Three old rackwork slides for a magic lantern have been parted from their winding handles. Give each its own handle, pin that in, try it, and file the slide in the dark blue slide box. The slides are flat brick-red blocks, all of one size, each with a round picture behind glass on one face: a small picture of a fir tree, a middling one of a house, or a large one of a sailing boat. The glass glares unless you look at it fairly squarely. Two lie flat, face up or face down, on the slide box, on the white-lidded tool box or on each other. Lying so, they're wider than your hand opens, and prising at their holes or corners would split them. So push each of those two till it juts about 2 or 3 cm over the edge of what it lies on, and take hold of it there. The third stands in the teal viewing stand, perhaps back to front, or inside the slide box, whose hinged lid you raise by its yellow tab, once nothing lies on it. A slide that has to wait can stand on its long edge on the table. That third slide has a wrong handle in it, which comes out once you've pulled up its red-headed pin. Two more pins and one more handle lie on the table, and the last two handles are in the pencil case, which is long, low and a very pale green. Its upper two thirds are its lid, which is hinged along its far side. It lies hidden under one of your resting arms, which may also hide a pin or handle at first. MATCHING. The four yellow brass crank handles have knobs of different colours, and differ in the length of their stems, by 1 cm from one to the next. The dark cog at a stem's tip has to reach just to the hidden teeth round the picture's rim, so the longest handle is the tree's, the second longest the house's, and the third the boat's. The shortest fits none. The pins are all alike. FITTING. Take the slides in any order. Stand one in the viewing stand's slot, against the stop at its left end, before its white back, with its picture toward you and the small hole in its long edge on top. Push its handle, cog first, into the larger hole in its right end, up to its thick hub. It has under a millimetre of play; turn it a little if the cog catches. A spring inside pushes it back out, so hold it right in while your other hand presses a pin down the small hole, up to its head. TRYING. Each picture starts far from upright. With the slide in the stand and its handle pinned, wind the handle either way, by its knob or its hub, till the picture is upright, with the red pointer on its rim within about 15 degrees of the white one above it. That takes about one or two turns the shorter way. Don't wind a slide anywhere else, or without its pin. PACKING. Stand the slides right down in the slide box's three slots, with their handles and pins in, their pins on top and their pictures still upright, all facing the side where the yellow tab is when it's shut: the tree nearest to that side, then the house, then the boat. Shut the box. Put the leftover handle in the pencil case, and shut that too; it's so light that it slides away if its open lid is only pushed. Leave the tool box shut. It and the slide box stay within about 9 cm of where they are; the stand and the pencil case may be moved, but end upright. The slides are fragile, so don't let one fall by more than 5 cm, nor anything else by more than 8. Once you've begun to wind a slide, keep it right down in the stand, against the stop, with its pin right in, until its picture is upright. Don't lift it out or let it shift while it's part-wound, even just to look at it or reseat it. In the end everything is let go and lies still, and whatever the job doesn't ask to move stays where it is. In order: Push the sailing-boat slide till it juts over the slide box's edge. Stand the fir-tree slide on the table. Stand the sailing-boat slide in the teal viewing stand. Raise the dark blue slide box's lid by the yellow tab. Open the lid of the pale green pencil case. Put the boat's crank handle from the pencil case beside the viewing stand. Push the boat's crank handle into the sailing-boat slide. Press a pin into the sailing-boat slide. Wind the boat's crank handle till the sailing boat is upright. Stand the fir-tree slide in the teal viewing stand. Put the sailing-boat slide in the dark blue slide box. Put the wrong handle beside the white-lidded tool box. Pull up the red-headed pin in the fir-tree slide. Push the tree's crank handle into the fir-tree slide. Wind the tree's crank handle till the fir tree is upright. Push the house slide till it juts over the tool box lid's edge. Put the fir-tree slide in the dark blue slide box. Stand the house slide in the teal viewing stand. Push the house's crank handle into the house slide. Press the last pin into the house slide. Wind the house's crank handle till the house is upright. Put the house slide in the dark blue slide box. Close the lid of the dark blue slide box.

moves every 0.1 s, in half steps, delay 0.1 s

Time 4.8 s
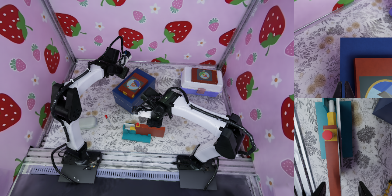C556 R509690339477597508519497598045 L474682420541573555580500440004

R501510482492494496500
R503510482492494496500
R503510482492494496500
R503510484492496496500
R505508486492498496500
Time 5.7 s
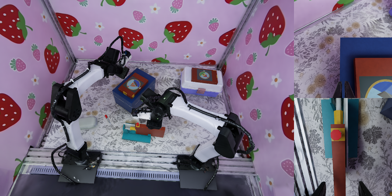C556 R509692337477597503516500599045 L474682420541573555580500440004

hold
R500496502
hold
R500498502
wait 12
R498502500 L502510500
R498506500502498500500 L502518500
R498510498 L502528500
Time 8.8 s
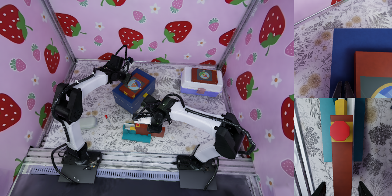C556 R509701336477597503515500599045 L477691418538573557581504442004

R494504502 L538492460496504496500
R496504502 L530494462494504496500
R498504500 L526496465494504496500
R498506500 L526498465494504496500
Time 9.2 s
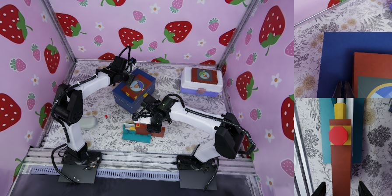C556 R508701336476597504515500599045 L481690416538572558581504442004

R500506502 L526498463494506496500
R500506502 L528500461494506496500
R502504502 L526500463492508498500
R502504502 L522502467492508498500
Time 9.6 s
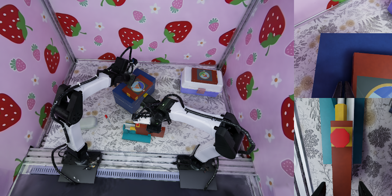C556 R508701336476597504514499599045 L483689415538571559582504442004

L516502469492506498500
L516502469490506499500
L514504469490506499500
L514504469490508499500
L513504471492506498500
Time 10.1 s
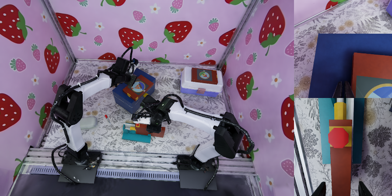C556 R508701336477597504514499599045 L484689414538571559582504442004

L509504476492506498500
L503506484494504498500
L497506490
L496506496
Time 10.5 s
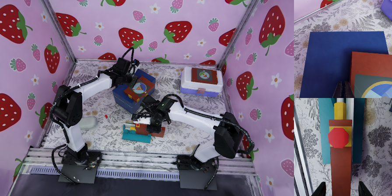C556 R508701336477597504514499599045 L486689411541572556580502440004

L496504498
L496504502
L496504502
L496504502
L496504502
L496504502
L496504502
L496504502
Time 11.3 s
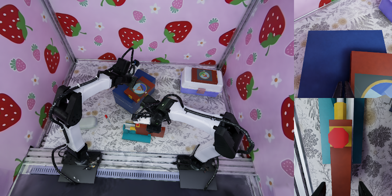C556 R508701336477597504514499599045 L486689410541572556580501440004

L496504502
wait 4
R500500500498500500460 L494486502498500502500
R500500500498500500460 L488470503496500504500
R500500498500500500478 L490442506498500502500
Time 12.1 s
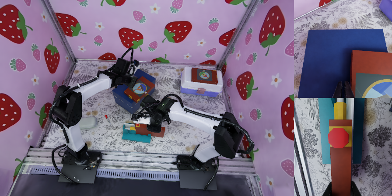C556 R508701336477597504514499599022 L486689410541573555580500440004

R498498498500500500481 L497412514504500500500
R500498500500500500481 L489388513508498496534
R500500500500500500481 L476378507510496495534
L464386500508494496518
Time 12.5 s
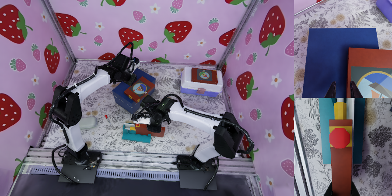C556 R508701336477597504514499599020 L485683408540577549579498439029

L447398485508492496500
L435406475510490494500
L426416466510488492500
L443436477510490494500
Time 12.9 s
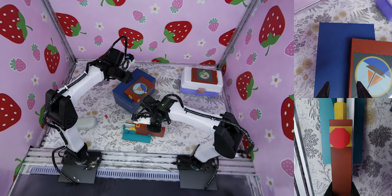C556 R508701336477597504514499599020 L477674402539579547581496441038

R502488500 L445454477510488494500
R504478498498500498490 L445466477508488496500
R506466496 L430472467508484496500
R504466496 L445458485512486493500
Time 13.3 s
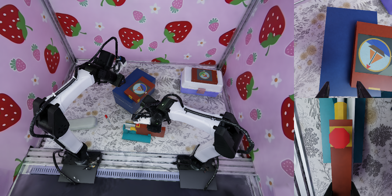C556 R509701336478597503514500599020 L467673394537581545583493445038

R500460498 L447458483514486493500
R498454498 L445464481514484493500
R498446498500500504490 L432474471510482494500
R496454498 L445468483512484493500
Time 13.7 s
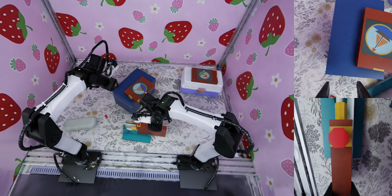C556 R510697336481598503515500599020 L458673387534582546586492450038

R496450498 L447466485514482493500
R496444496 L445472481512482495500
R494434496 L430480471510478495500
R494444498500500506490 L445474485512482495500
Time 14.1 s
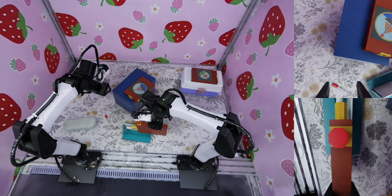C556 R510692336481598502515500599020 L449674380532582547590490457038

R494444498500500506490 L445474483512480497500
R496442498 L443478479512478497500
R494436498500500506490 L428482470512474497500
R492446500500500508490 L443478481512478497500
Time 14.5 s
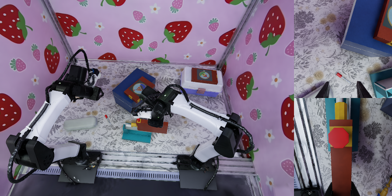C556 R510685336481598502515500599020 L439675373528583549594488467038

R494454498500498508490 L445474481512476497500
R494458496500496506490 L443476479510474499500
R490454499502494508490 L430482469510468499500
R508458504505494510490 L428476468510466501500
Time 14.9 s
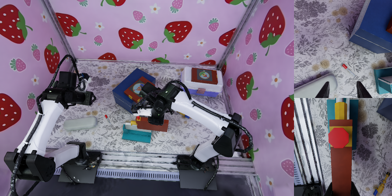C556 R510680336481598503514500599020 L430675366522583552597487479038

R530468508505494512490 L430476467510466501500
R559478513505500512490 L451476484510476501500
R577482514505504514490 L472480499510486501500
R575486510503504514490 L489480513510494501500
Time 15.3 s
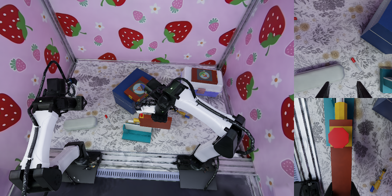C556 R516678339480598503515500599020 L421675359514582555599487494038

R571492508503504514490 L491478518512496503500
R569500509503506512490 L491476520512496503500
R573502510503508512490 L491476520512496503500
R544496506505502512490 L491476520512496503500
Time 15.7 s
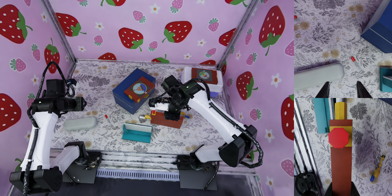C556 R530679342479598505524500597020 L421675359514582555599487494038

R542496506507502512490 L491476520512496503500
R548502506506504510490 L491478516510496503500
R567506509506512510490 L493482512508498504500
R546500508508508508490 L494486508506498502500
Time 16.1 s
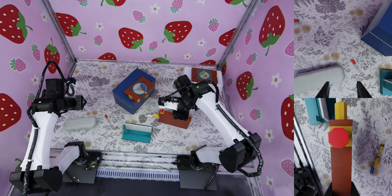C556 R541681343479598506531501595020 L420673360513581558599487495038

R542500508508504508490 L496494504
R549504510506506506490
R569510513506512506490
R546504508508506504490
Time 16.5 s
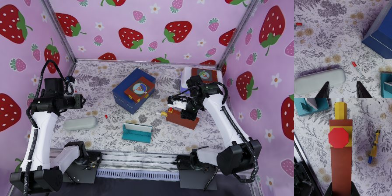C556 R552684345480598508539501592020 L420672361512579560599488496038

R542504508508502504490
R549506510510502501490
R571512512508510502490
R549508510508506502490
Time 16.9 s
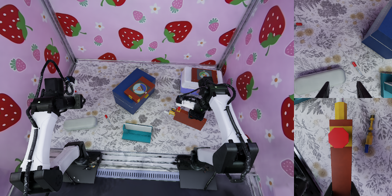C556 R562686346482598509546500589020 L420672361512579560599488496038

R547510510506500500490
R553516511504498500490
R573524512502504498490
R551516511
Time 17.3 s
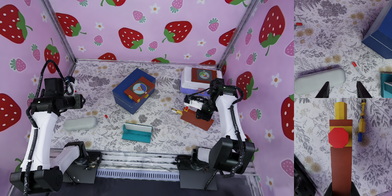C556 R572689347484598510552500586020 L420672361512579560599488496038

R549516512
R557518509502494498490
R575526508500498500490
R553518509
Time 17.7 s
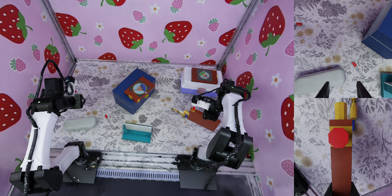C556 R582692349485598509554500584020 L420672361512579560599488496038

R549514512504492500490
R549512514506490500490
R553514513504492502490
R551510513506494502490
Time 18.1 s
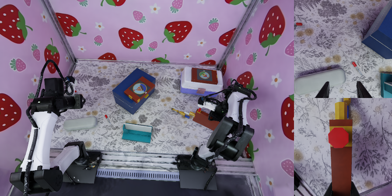C556 R591697349484598507554503584020 L420672361512579560599488496038

R539504518508492502490
R529500517510492503490
R521498513508494506490
R515498513508496508490
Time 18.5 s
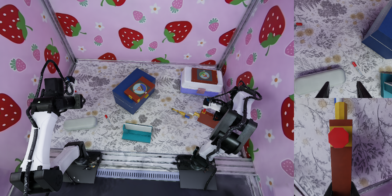C556 R599701351484598507553502585020 L420672361512579560599488496038

R511494513510496507490
R507494514510496507490
R507494514510498507490
R507494514508498508490
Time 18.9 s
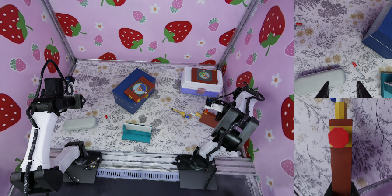C556 R602702351483598508552502585020 L420672361512579560599488496038

R503492512508498508490
R499488512508498506490
R495486510508498506490
R492484508506500506490
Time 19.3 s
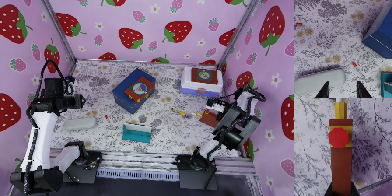C556 R604704352482598509551502586020 L420672361512579560599488496038

R492484508506500506490
R492486508506500506490
R490488505504500506490
R492492500
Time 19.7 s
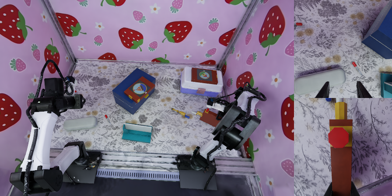C556 R604702353481598511551500586020 L420672361512579560599488496038

R494494496
R496496498
hold
hold
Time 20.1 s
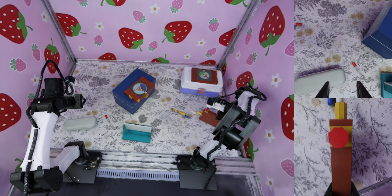C556 R603702353479597511551501586020 L420672361512579560599488496038

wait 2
R502506502
R502512502
R502512502
R502518502
R500524500
R498526498
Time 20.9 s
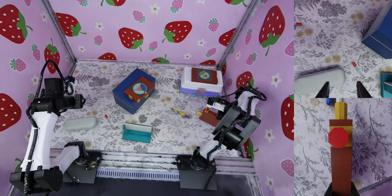C556 R603702353480597512551500586020 L420672361512579560599488496038

R496530496
R496530496
R498528498
R498524498
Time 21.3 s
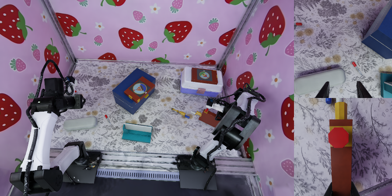C556 R603704353480597512551500586020 L420672361512579560599488495038

R498520498
R498518496
R496516496
R496516496
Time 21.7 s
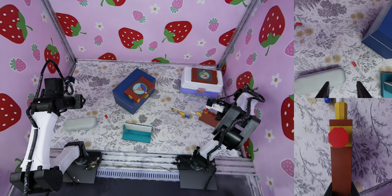C556 R603705353480597513551499586020 L420672361512579560599488495038

R498514496
R500510498
R500506500
hold
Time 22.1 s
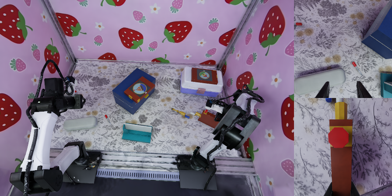C556 R603706353479597512551500586020 L420672361512579560599488495038

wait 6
R500504498
R498502498
R498502498
R498504498498500502523
R500504498498500502523
R500502498498500502520
R500496498
R500492498
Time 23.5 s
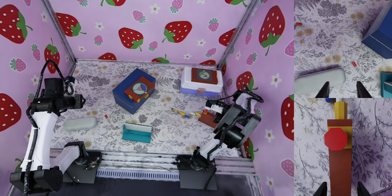C556 R602708353478597511551502586042 L420672361512579560599488495038

R500492498
R502492498
R500470494
R497448490498500500500
R502428494
R504418494
